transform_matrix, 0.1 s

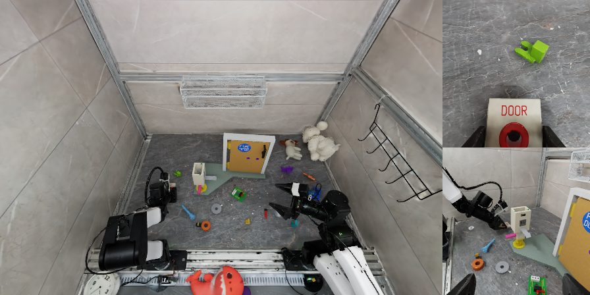R 170 -142 279, 43 90 -7, 90 -43 4, 79. L 315 330 38, 76 3 -65, 4 -100 0, 49. Camera -120 63 901, 64 0 -77, 0 -100 0
right matrix: -0.002 0.902 0.431 0.170 0.081 -0.429 0.900 -0.142 0.997 0.037 -0.072 0.279; gripper: 0.079
left matrix: 0.650 0.036 0.759 0.315 0.023 -0.999 0.027 0.330 0.760 0.000 -0.650 0.038; gripper: 0.049

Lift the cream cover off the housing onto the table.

right matrix: 0.009 0.902 0.431 0.179 0.081 -0.430 0.899 -0.137 0.997 0.027 -0.077 0.284; gripper: 0.080
left gripper: 0.006
